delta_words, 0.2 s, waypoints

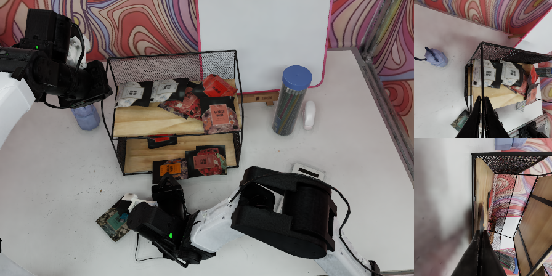R -97 751 401, -13 30 95, -8 -95 29, 3. L -215 548 501, 29 80 53, 93 -37 6, 4. Camera 790, 0 82 57, 100 1 0

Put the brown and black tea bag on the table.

R right 17 up 20 near 66 tipaway 0 close 3 L left 1 down 4 near 2 tipnear 1 close 4
